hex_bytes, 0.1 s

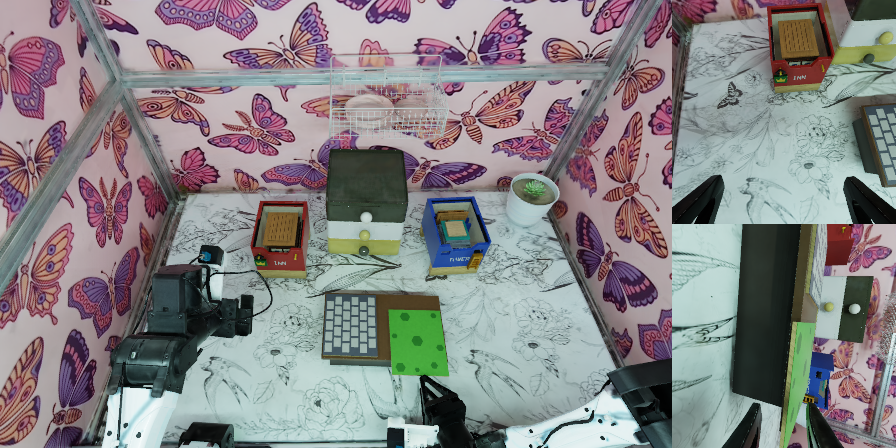R 168 813 246, -29 32 90, -10 -95 31, 33. L -214 651 354, 8 70 71, 99 1 -12, 86. Camera 906, -1 77 64, 100 1 0

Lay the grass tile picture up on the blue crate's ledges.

7FB8017FE800800800A85800800800800800800138
